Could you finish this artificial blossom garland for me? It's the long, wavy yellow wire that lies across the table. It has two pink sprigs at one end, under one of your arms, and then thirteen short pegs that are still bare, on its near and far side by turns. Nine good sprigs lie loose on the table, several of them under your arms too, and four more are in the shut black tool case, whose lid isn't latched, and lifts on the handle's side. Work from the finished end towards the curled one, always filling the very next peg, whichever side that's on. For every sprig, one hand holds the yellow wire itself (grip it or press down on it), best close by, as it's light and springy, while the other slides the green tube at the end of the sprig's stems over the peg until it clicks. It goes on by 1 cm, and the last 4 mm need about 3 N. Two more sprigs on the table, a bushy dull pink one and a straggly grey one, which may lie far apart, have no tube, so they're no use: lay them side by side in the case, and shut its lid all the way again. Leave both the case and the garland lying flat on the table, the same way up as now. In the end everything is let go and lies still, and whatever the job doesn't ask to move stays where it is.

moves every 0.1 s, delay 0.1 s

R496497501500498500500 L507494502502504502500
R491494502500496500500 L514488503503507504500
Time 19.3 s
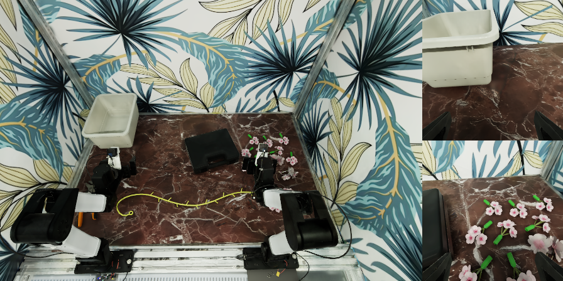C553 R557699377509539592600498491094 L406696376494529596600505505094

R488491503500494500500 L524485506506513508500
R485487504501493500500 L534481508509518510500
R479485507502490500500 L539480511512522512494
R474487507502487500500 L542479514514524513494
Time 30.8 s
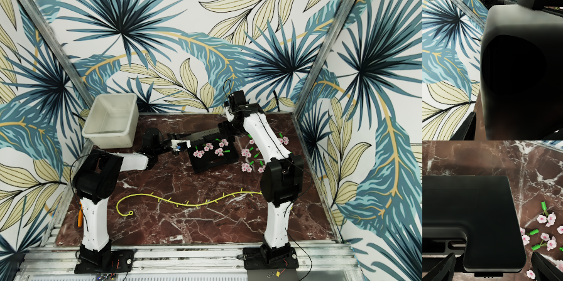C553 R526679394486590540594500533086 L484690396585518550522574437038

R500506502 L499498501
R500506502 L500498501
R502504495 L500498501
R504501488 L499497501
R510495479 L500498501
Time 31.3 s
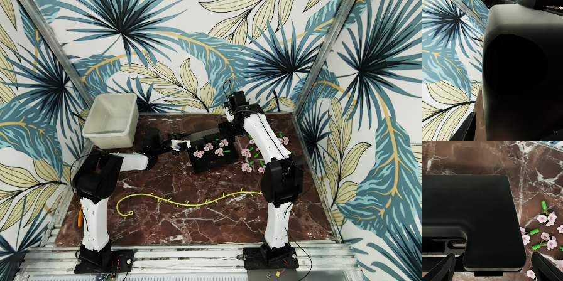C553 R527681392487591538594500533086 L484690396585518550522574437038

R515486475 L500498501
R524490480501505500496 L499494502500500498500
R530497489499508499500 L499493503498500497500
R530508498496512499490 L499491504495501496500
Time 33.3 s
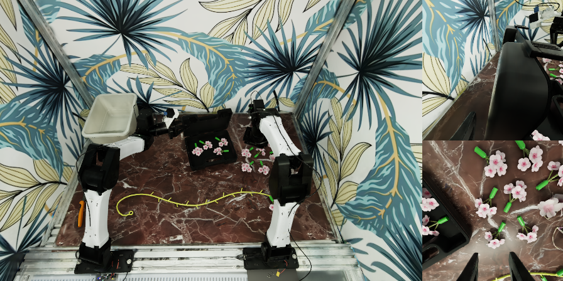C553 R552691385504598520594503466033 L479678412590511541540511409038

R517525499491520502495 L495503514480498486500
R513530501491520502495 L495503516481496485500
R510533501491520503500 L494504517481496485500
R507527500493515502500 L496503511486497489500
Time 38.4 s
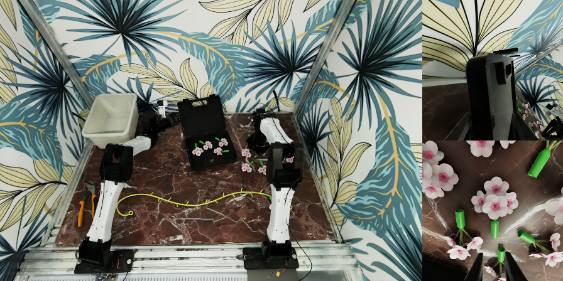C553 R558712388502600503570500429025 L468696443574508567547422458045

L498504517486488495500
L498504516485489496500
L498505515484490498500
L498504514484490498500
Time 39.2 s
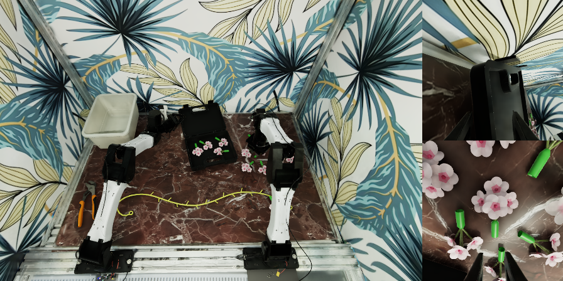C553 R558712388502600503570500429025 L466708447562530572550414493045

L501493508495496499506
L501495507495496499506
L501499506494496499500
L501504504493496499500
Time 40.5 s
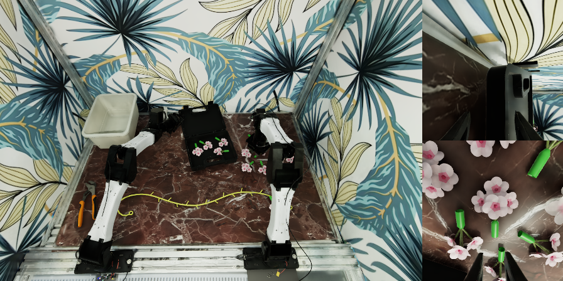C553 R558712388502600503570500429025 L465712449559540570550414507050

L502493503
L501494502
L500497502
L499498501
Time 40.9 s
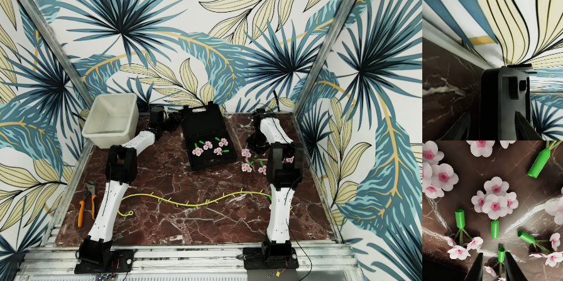C553 R558712388502600503570500429025 L466711449558539571549413507050

hold
hold
hold
L493483493
L486466485
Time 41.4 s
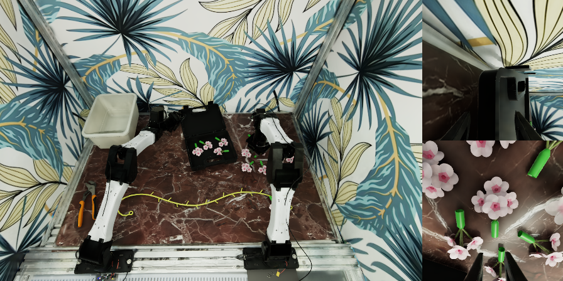C553 R558712388502600503570500429025 L466711449558539571549413508050

L481461478
L477450477503500499500
L477439479506501499500
L479432479508503500500
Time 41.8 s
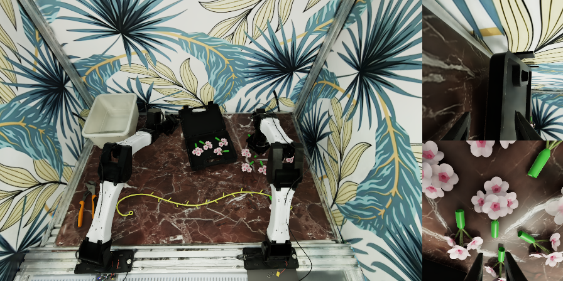C553 R558712388502600503570500429025 L461708441556545569550415515050

L493430469511509503500
L505432458513515507500
L515449451514519510500
L520465450513520511500
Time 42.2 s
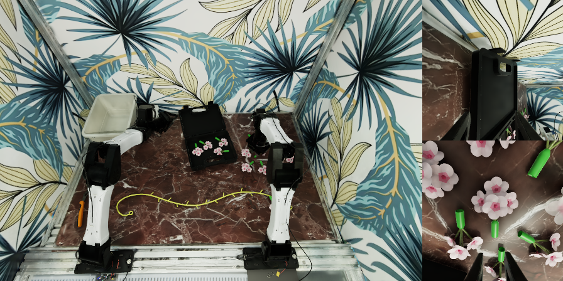C553 R558712388502600503570500429025 L459693432559543568555417504050

L523481455511519510500
L524488455510519511500
L522487455510519511500
L518482458511517510500
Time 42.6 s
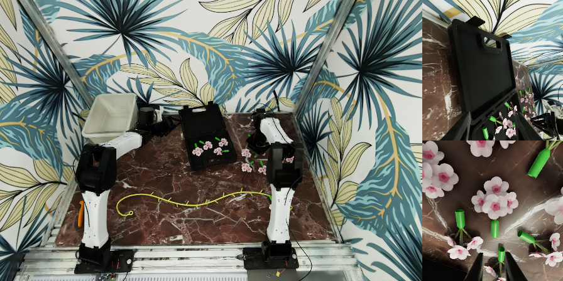C553 R558712388502600503570500429025 L466694420565546560563423491050

L519477457512518509500
L520477456513518509500
L518480458511517509500
L519483456511517509500
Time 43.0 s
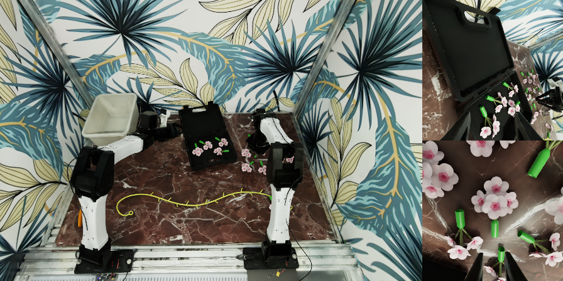C553 R558712388502600503570500429025 L473692409569549553568431475050

L520484455511518510500
L517486457510517509500
L518486457510517509500
L519487456511518510500
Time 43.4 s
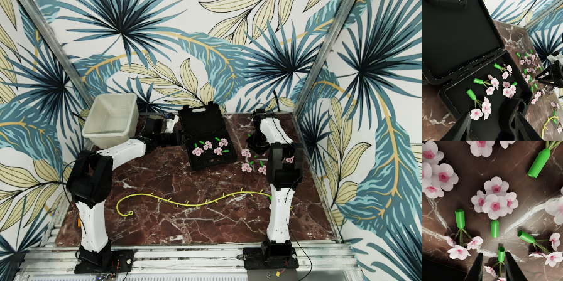C553 R558712388502600503570500429025 L480692398572553546569440460050

L516489459510516509500
L519489459510516510500
L519490459510516511500
L516490463509514510500
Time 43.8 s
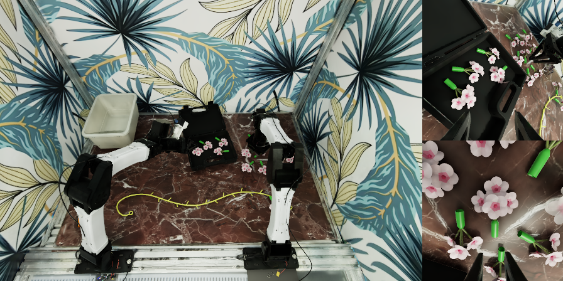C553 R558712388502600503570500429025 L489692387573557537567450446050

L517490461510515510505
L518490461510515510505
L515491465509514510500
L518491463509515510500
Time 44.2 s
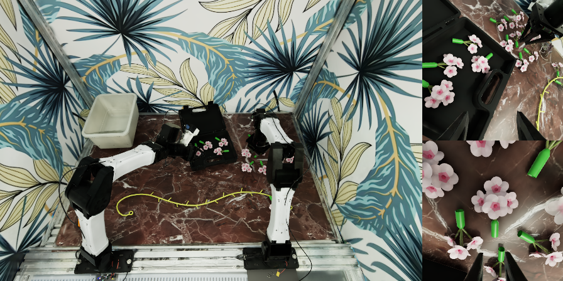C553 R558712388502600503570500429025 L498692376572562530562460433055

L519490464510515510500
L518485470510514509500
L521484471511514508500
L522486472512515508500
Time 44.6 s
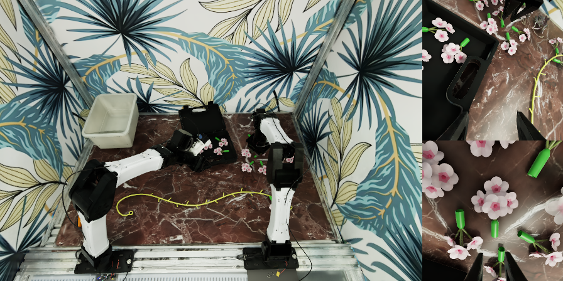C553 R558712388502600503570500429025 L506694366569568523555470422055

L519492473510513508500
L521497471510514510500
L522501470509515511500
L520505474508514510500
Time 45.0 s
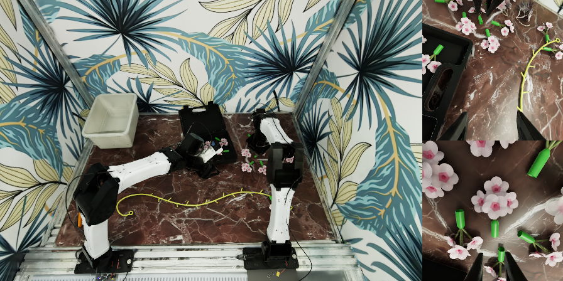C553 R558712388502600503570500429025 L515692357567572520545482412055

L521509472507514511500
L521511471507514513500
L519508474507513512500
L519516477506512510500
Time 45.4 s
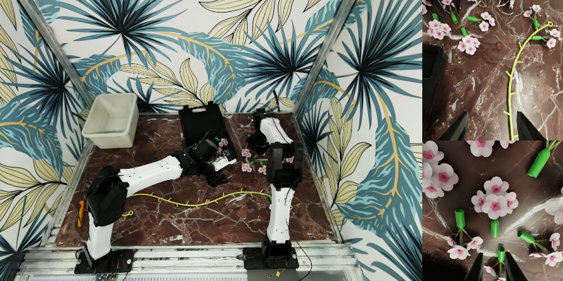C553 R558712388502600503570500429025 L525695348562577515533492406055

L514524483505510509500
L512530488504508509500
L510527490504507508500
L508520492503506505500
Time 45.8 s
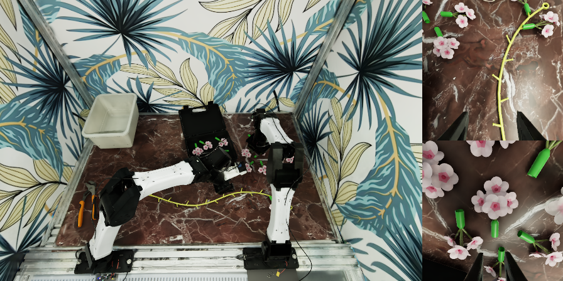C553 R558712388502600503570500429025 L530703343557581513526497403055

L505513495503505502500
L503509499503503501500
L503508500502503500500
L504508499502503500500
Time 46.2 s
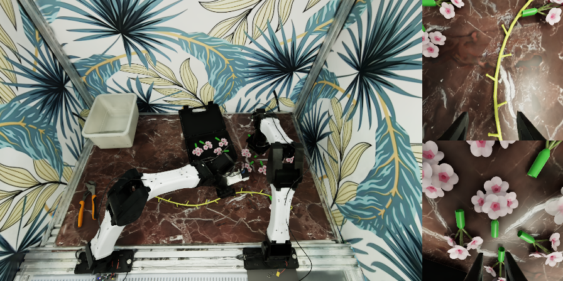C553 R558712388502600503570500429025 L531709342554583512522500403055

L504509498502503500500
L504508497501503500500
L504508497
L503506497
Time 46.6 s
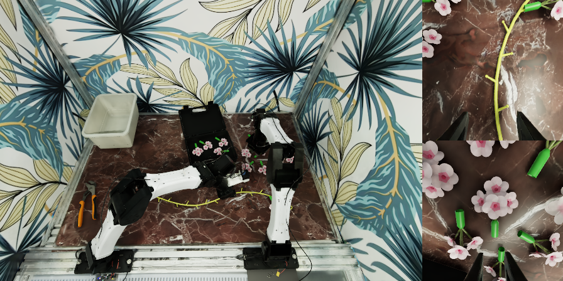C553 R558712388502600503570500429025 L532712341553584512521501402055

L503504498
L502501498
L501501498
L501500497
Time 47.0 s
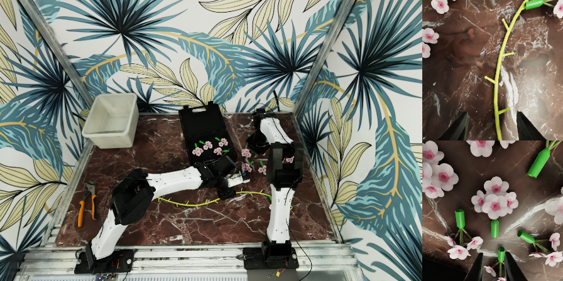C553 R558712388502600503570500429025 L532713342553584512521501402055

L501500497
L501501497
L500501497
L499501498
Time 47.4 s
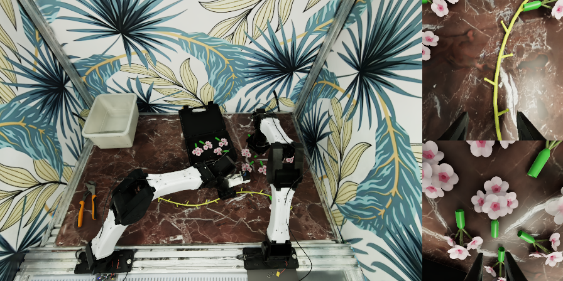C553 R558712388502600503570500429025 L533712341554583512520502402055

L499502498
L498502498
L498502498
L499501498
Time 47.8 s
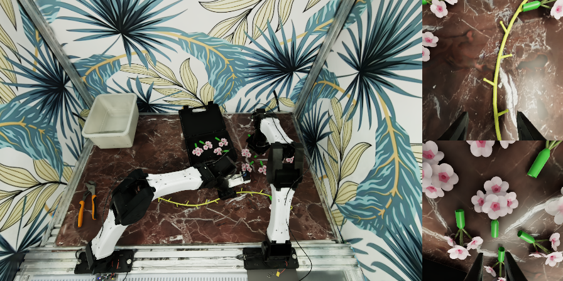C553 R558712388502600503570500429025 L533713341554583512520502402055

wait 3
R507506505 L508501500500497500500
R512512509 L514503501500494500500
R513513510 L515503502501494500500
R510518510 L516505505501492500500
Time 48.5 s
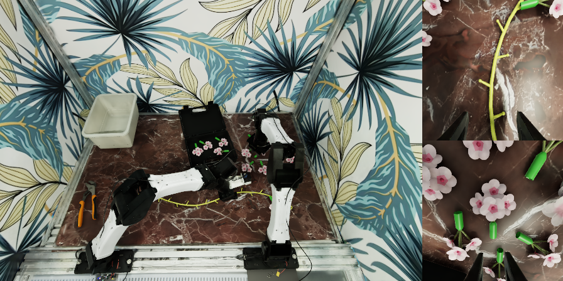C553 R559712388502600503570501429025 L534714340554584511520501402055

R505524508 L514504509501491500500
R502528506 L515503511502490499500
R501526505 L511501510502492499500
R500525502498498501500 L507502508502494499500
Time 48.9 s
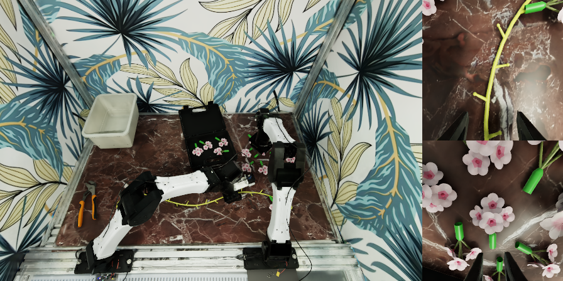C553 R562714391503600505570502428025 L538717340552584514525500403055

R500526500497498501500 L506502509502495499500
R500526499497499501500 L506503510502495498500
R501526500497499500500 L505506509502496499500
R501527500497499500500 L504507508502496499500
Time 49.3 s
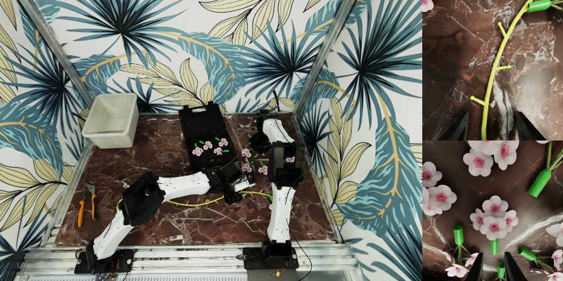C553 R561715391502600506570503429025 L539719340553584514526500403055

R501525500496499500500 L503505508502496499500
R501523499496499500500 L502504507502497500500
R501521499496499500500 L501504506501497500500
R501519500497499500500 L500504505501497501500
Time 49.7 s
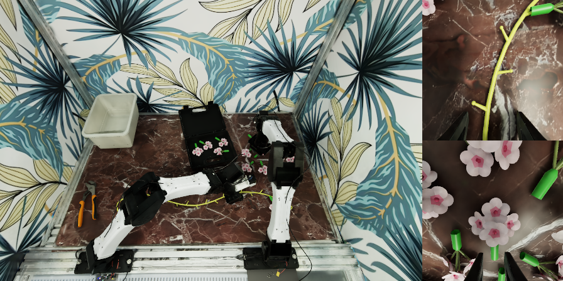C553 R561717391502600505570502429025 L540719340554583515526500404055

R501518499497499500500 L500504505501497501500
R501518499497499500500 L500504506501497501500
R501516499497499500500 L500504505501497501500
R501511499 L499504504
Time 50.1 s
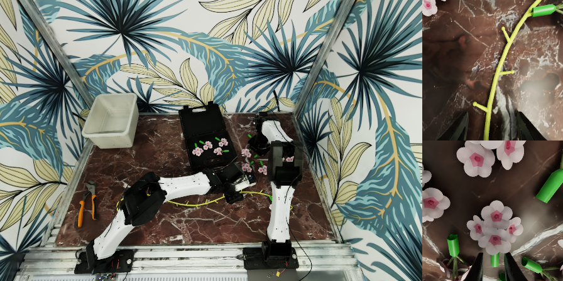C553 R561721391502600503571501429025 L540719341554583516528501404055

R501504500 L499504503
R501503500 L498504501
R501503500 L498504500
R501503500 L497504499
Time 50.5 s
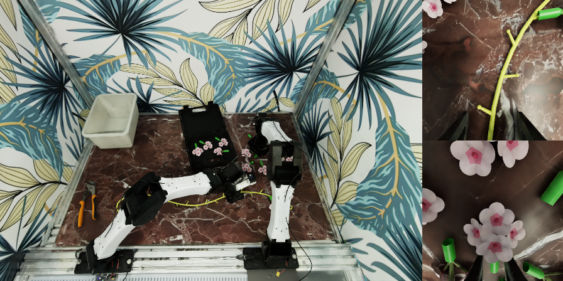C553 R561721391502600503571501430025 L541719342554582518529502404055

R501503500 L497504499
R501503500 L497504499
R501503500 L497504499
R501503500 L497504499
R501503500 L497503499
R501503500 L497503499
R501503500 L497504499
R501503500500501500482 L497503499
R501503500500501500482 L497503499
R500503500500501500492 L498503498
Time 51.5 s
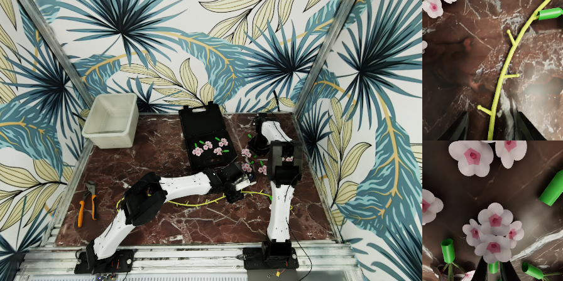C553 R562721391502600503571501430012 L541719342554582518529502404055

R499503500 L498503499
R499503500 L497503499
R499503500 L497503499
R500491500 L496499499
R500479500 L495495499
R503470498501500500500 L495495499
R507462496502500500500 L495496498
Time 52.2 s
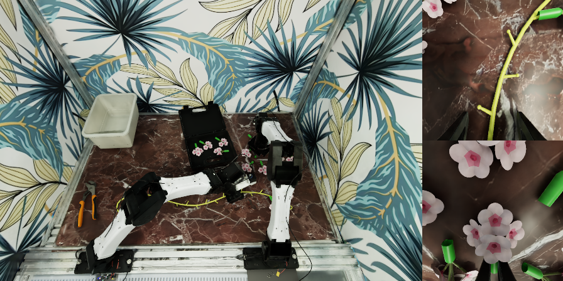C553 R562720391502600503571501430009 L541719342554582518529502404055

R511457492503500500500 L496496498
R514449492505499500500 L496496498
R516448487510498500500 L496497498499500501484
R516452481514497499500 L496498498499500501484
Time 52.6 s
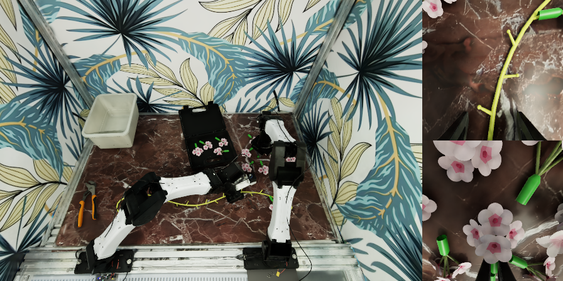C553 R566715389502600503570501429009 L540719342553583518529502404049

R516461475515496499500 L496499497499501501477
R517466480517496499500 L497498497499501501485
R515471485519495499500 L497499497499501501484
R513475486520495499500 L497499497499501501491
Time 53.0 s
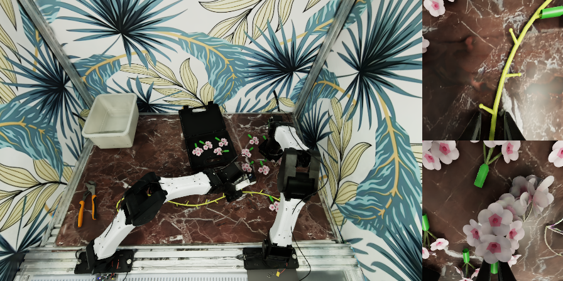C553 R571710378502600510570505429009 L540719342553583519530503405025

R510476485520494498500 L495499496499509501491
R509476486521494498500 L493499495499517501495
R503476487522494498500 L494499495499516500500
R497477487522493498500 L495498495499512500500
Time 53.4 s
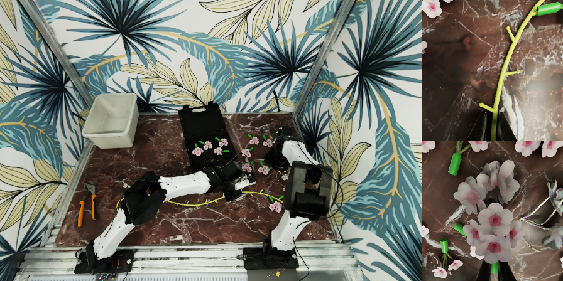C553 R575710367502598521572513432009 L539719342554583515524503403014

R492477487521493498500 L497500496500507500500
R491478487521493498500 L497502496500505500500
R491482488521494498500 L497502496499504501500
R491488488520494498500 L497503496499503501500
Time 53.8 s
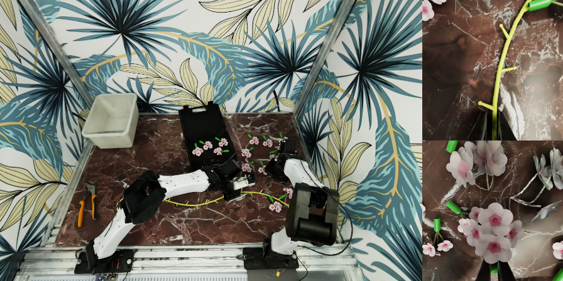C553 R572710357500593536575523439009 L539719342555583512518503402014

R490491489519494498500 L497502496499503501485
R490492490519494498500 L497502496499503501485
R493493497517496498500 L497503495498503501500
R496495504515496498500 L497502495498503501500
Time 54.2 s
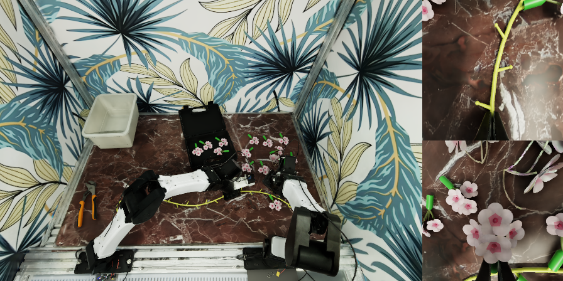C553 R569714348498589545578529444009 L539719342555583512517503402004

R498497510512497498500 L494507494497502503500
R498499509511497498500 L491512493497501505496
R498494510510498498500 L491512493497501505496
R498492509509498498500 L488515492496501506496
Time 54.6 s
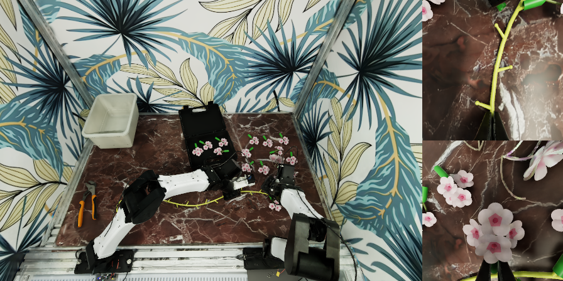C553 R568718346498588548578531446009 L539719342555583512517503401004

R498489510508498498500 L486518491496501507496
R498489509508498498500 L485521490496501508496
R497489508507498499500 L483523490495501509496
R497489507507499499500 L481526489495501510496
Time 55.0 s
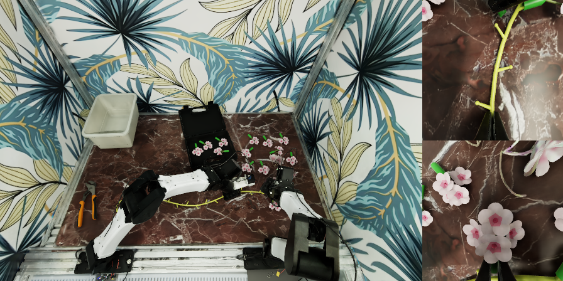C553 R568719346498587550578532447009 L539719342555583512517503401004

R496489507507499499500 L480528488494501511496
R496489507507499499500 L478530488494500511496
R497488508507499499500 L478530488494500511496
R499488507506499499500 L479530488494500511496
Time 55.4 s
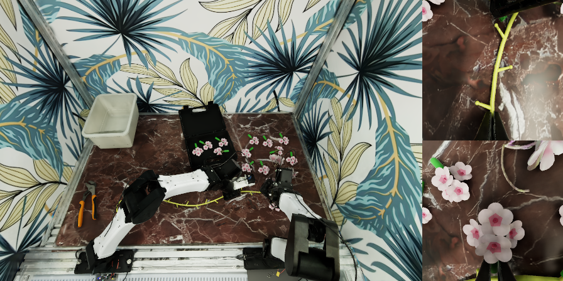C553 R567720346498586551579533448009 L539719342555583512517503401004

R499488507505499499500 L479530488494500511496
R499488506505499499500 L479530488494501511496
R499488507505500499500 L479530488494500511496
R499488506505500499500 L479530488494500511496
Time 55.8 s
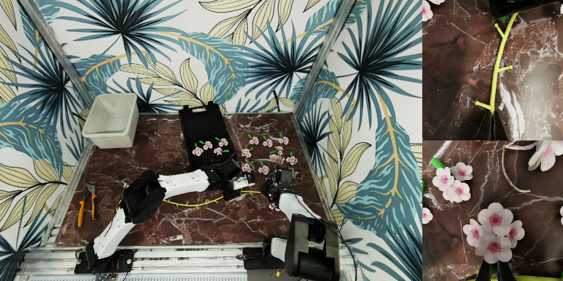C553 R567720346498586551579533448009 L539719342555583512517503401004

R499489506505500499500 L479530488494500511496
R500492505503500499500 L478530488494500511496
R500496503 L479530488494500511496
R500498502 L479530488494500511496
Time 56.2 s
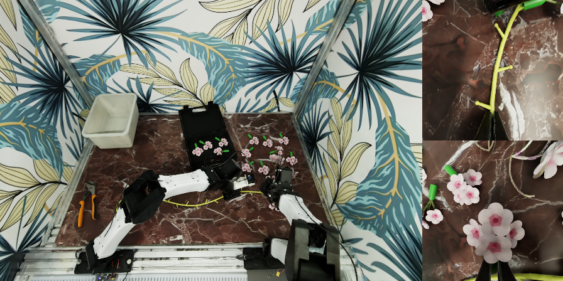C553 R566717347498584554579535450009 L539719342555583512517503401004

R501498502 L479530488494500511496
R501498502 L479530488494500511496
R501498502 L479530488494500511496
R501498502 L479530488494500511496
R501498502 L478530488494500511496
R501498502 L479530488494500511496
L479530488494500511496
L479530488494500511496
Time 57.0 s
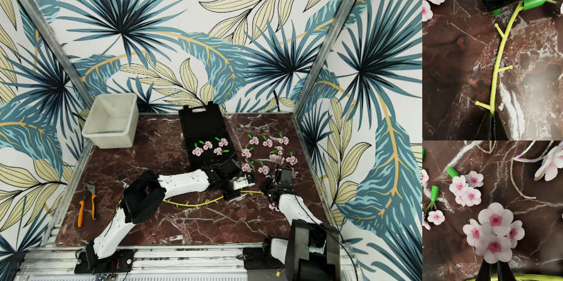C553 R566716348498584555579535450009 L539719342555583512517503401004

L479530488494500511496
R500501499 L479530488494500511496
L479530488494500511496
L478530488494500511496
R498502501 L479530488494500511496
R495502502 L478530488494500511496
R493503504 L479530488494500511496
R494502505 L479530488494500511496
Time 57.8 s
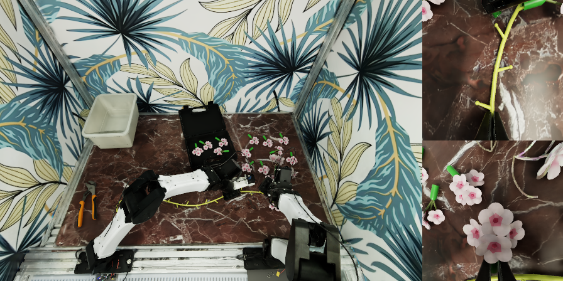C553 R565717348498584554580534450009 L539719342555583512517503401004

R497500505 L478530488494500511496
R500498505 L479530488494500511496
R501497505 L479530488494500511496
R501498505 L479530488494500511496
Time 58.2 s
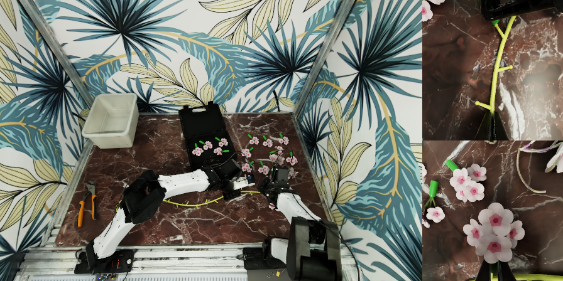C553 R564718348498585553579534449009 L539719342555583512517503401004

R500498504 L478530488494500511496
R500498503 L479530488494500511496
R500499502 L479530488494500511496
L479530488494500511496
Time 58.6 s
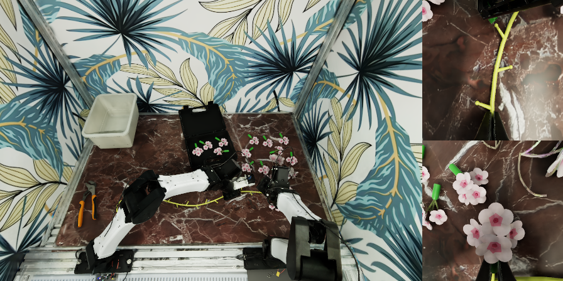C553 R564717349498584554579534449009 L539719342555583512517503401004

L479530488494500511496
L479530488494500511496
L479530488494500511496
L478530488494500511496
R498501498 L479530488494500511496
R497502497 L479530488494500511496
R498502497 L479530488494500511496
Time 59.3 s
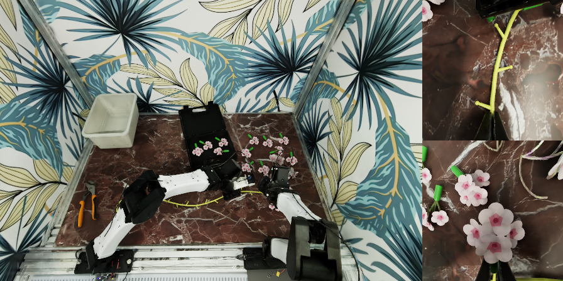C553 R564717349498584555579535450009 L539719342555583512517503401004

R499502497 L479530488494500511496
R500502497 L479530488494500511496
R500502497 L479530488494500511496
R500502497 L479530488494500511496
R500502497 L479530488494500511496
R500502497 L479530488494500511496
R499502497 L479530488494500511496
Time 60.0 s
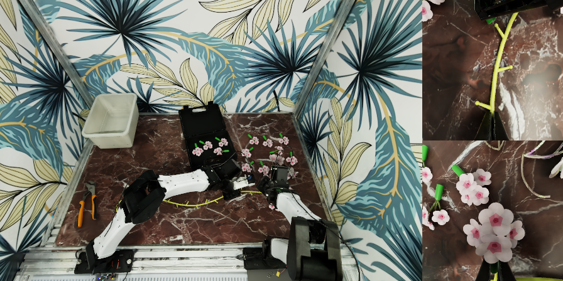C553 R564717349498584555579534450009 L539719342555583512517503401004

R500501498 L478530488494500511496
L478530488494500511496
L479530488494500511496
L479530488494500511496
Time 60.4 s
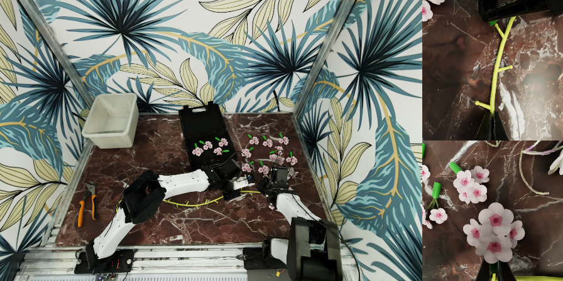C553 R563718348498584554579534450009 L539719342555583512517503401004

L478530488494500511496
L479530488494500511496
R498501498499499501500 L479530488494500511496
R496503496498499502500 L479530488494500511496
R494504494497498504500 L479530488494500511496
R494504494496499503500 L479530488494500511496
R495504494497499503500 L479530488494500511496
R496503495497499502500 L479530488494500511496
R496502496498499502500 L479530488494500511496
R497502496498499502500 L479530488494500511496
